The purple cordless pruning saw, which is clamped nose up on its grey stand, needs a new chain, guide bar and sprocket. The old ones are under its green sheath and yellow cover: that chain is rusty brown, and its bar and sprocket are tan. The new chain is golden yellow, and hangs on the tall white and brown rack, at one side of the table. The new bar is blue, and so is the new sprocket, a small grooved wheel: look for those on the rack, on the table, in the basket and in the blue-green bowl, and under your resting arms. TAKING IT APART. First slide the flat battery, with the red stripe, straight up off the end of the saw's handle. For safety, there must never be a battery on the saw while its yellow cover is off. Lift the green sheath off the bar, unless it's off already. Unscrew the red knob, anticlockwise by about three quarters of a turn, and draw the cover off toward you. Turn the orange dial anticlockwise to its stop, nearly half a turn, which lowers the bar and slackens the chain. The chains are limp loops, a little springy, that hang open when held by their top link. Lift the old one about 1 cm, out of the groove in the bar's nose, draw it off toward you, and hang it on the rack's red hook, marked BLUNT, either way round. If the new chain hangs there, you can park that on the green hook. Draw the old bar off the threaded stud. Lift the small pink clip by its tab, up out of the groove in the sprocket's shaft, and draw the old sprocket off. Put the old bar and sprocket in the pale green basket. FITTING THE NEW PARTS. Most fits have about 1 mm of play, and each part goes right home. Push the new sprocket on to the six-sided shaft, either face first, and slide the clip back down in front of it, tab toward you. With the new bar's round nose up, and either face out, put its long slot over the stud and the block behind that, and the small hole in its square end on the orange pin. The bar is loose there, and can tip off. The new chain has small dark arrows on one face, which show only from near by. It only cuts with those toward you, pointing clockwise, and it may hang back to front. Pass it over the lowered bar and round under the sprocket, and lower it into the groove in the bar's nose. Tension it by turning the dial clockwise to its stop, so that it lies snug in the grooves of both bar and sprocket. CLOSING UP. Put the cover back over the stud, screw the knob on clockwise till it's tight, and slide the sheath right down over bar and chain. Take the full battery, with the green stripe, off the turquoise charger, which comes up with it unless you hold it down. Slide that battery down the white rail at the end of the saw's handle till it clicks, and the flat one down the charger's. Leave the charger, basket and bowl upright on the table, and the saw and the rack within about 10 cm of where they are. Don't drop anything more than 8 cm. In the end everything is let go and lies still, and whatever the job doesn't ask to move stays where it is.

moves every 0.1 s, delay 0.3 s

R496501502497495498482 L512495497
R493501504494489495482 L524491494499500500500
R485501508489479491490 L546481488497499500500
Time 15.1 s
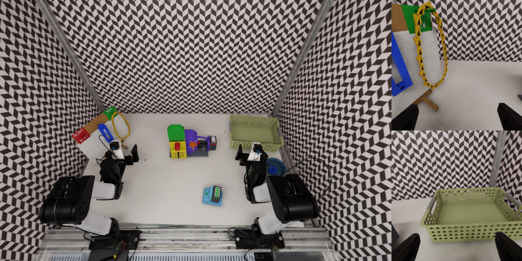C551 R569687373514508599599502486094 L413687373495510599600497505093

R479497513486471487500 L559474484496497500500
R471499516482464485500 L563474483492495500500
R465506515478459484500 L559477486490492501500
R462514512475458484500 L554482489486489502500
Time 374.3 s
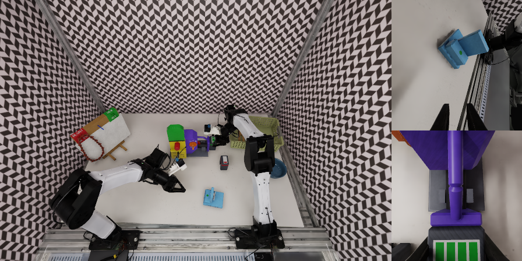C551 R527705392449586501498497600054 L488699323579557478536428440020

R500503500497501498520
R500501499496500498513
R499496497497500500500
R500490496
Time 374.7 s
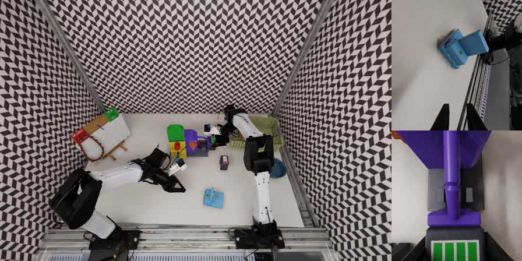C551 R527707392450587501499498600067 L488699323579557478536428440020

R502489493496500500500
R507481493496500500500
R511474493496500501500
R513474492496499501500
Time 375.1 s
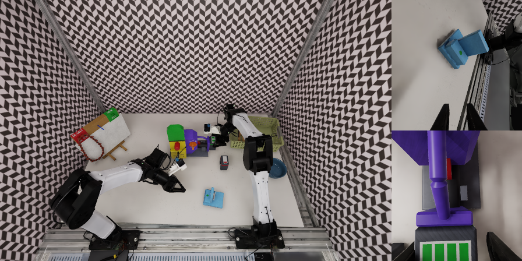C551 R527707394451587502499497600073 L488699323579557478536428440020

R514478491495499501500
R512483491495499501500
R509488491495499501500
R506494490494499501500
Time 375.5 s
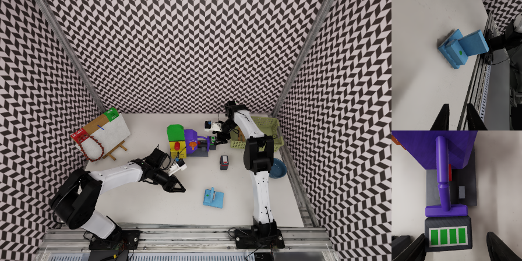C551 R529700394452587503499497600073 L488699323579557478536428440020

R503498489494499501500
R503500490494499501500
R502500491495499501500
R502500491495499501500
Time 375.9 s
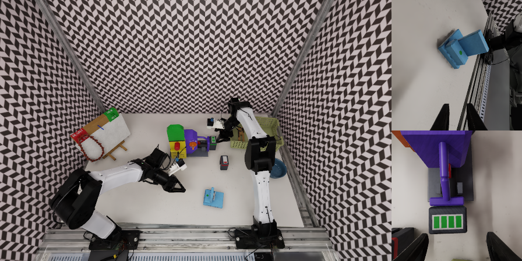C551 R531696395452588503500496600073 L488699323579557478536428440020

R502499492495499501500
R502499493496500501500
R501498495497500502500
R500498495
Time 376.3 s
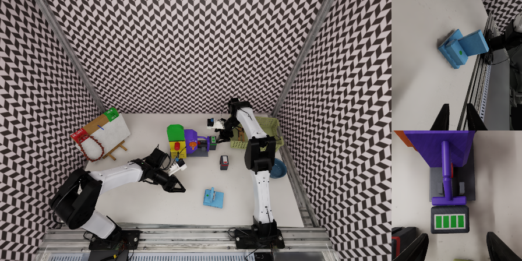C551 R531697394452588502499497600073 L488699323579557478536428440020

R498498497
R497498498
R498499499
R498499500
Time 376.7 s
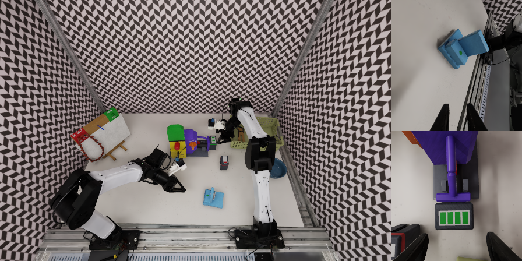C551 R532697393452588499499501600073 L488699323579557478536428440020

hold
hold
hold
R507496492501500497500
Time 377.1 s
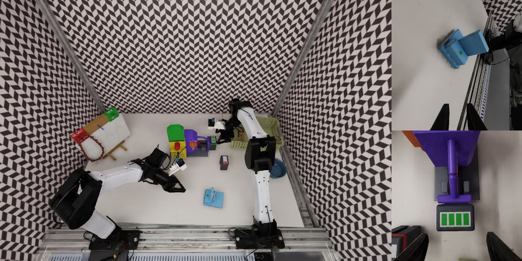C551 R532697392451587499499501600073 L488699323579557478536428440020

R515492484501501496500
R521487473502501494500
R526476471507501493500
R526474468508501492500
R520479482509500493500
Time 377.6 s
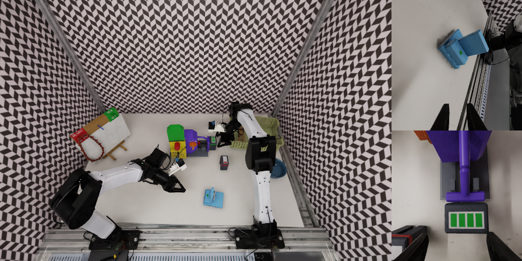C551 R533700388451587494499507600073 L488699323579557478536428440020

R518489482508500494500
R517498480507500495500
R517502473505499495500
R516497480507499495500
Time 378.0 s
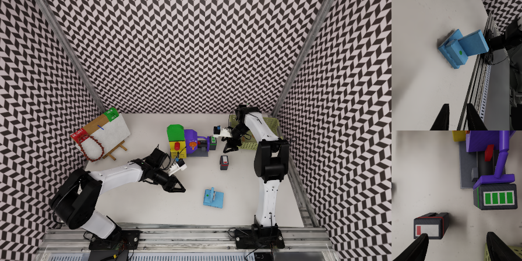C551 R539694377454589496501505600073 L488699323579557478536428440020

R512492492509499495500
R510497496508499495500
R509501498507499495500
R509504497505499495500
